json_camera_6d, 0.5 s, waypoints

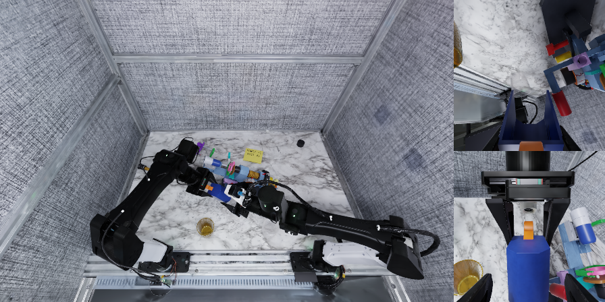R 5 160 691, -82 -17 54, 40 -85 33, 67. L -56 150 734, 62 52 59, 39 -86 34, 48. Camera 878, 0 -63 -78
{"right": {"position": [0.005, 0.160, 0.691], "rotation": [-0.404, -0.492, -0.772, 0.400, -0.853, 0.334], "gripper": 0.067}, "left": {"position": [-0.056, 0.150, 0.734], "rotation": [-0.681, -0.013, 0.732, 0.386, -0.856, 0.344], "gripper": 0.048}}

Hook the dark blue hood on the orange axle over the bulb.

{"right": {"position": [-0.018, 0.156, 0.706], "rotation": [-0.411, -0.496, -0.765, 0.393, -0.854, 0.342], "gripper": 0.066}, "left": {"position": [-0.056, 0.150, 0.734], "rotation": [-0.681, -0.013, 0.732, 0.386, -0.856, 0.344], "gripper": 0.034}}
